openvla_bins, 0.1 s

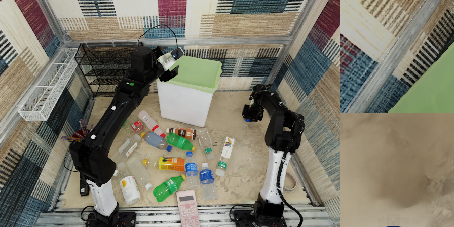R 445 32 1030, 3 45 89, 92 32 -20, 29. L 2 -221 717, 53 -59 61, 57 78 25, 80. Camera 868, -2 -63 -78

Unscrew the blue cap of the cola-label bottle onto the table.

128 128 128 128 128 128 61 126 139 125 118 129 129 218
